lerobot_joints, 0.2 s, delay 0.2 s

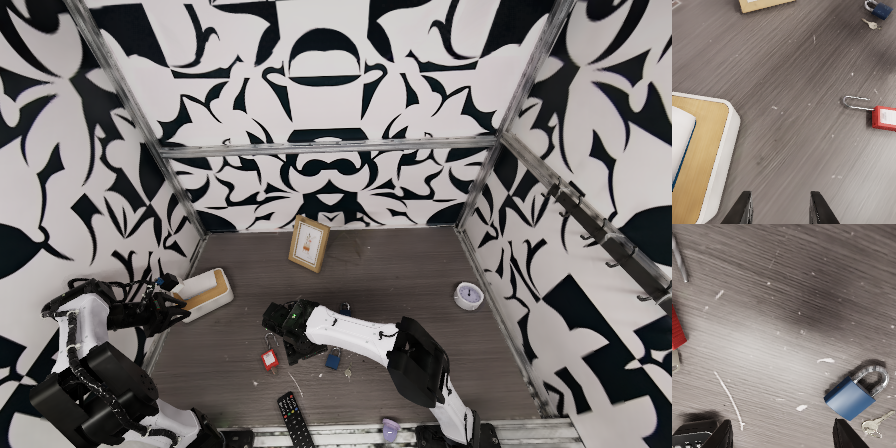R joints 63 122 102 -66 4 42, 206 75 86, 10 4 -99, 35 -94 0, 58. L joints 44 93 80 -79 44 96, 283 407 201, 44 -55 -71, -77 -64 1, 35. Camera -62 -17 877, 70 0 -72, -2 -100 -2
{"right_j1.pos": 62.7, "right_j2.pos": 121.9, "right_j3.pos": 102.4, "right_j4.pos": -66.2, "right_j5.pos": 4.2, "right_j6.pos": 42.2, "right_grip.pos": 61, "left_j1.pos": 43.8, "left_j2.pos": 93.3, "left_j3.pos": 79.7, "left_j4.pos": -79.3, "left_j5.pos": 43.9, "left_j6.pos": 95.7, "left_grip.pos": 37}

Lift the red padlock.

{"right_j1.pos": 68.3, "right_j2.pos": 133.6, "right_j3.pos": 120.8, "right_j4.pos": -70.6, "right_j5.pos": 6.5, "right_j6.pos": 41.6, "right_grip.pos": 61, "left_j1.pos": 43.8, "left_j2.pos": 93.3, "left_j3.pos": 79.7, "left_j4.pos": -79.3, "left_j5.pos": 43.9, "left_j6.pos": 95.7, "left_grip.pos": 38}
